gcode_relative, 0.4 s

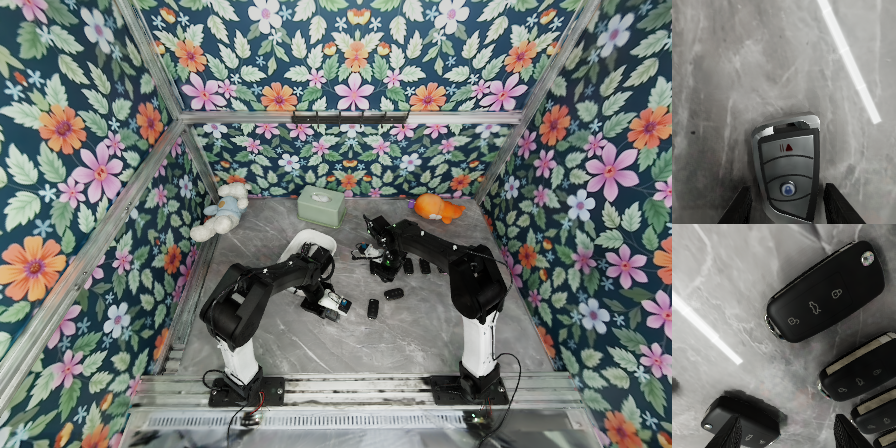R 340 -120 54, 4 -6 -100, 82 -57 6, 54. L 227 95 20, -15 -30 -94, -89 46 0, 47. Camera -122 67 896, 63 -1 -78, -1 -100 0

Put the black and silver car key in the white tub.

T1 G91 G1 X-37.4 Y-17.4 Z-2.1 A0.2 B3.2 C32.0 S54.3
T2 G91 G1 X-0.2 Y0.2 Z0.0 A0.0 B0.0 C0.0 S46.3
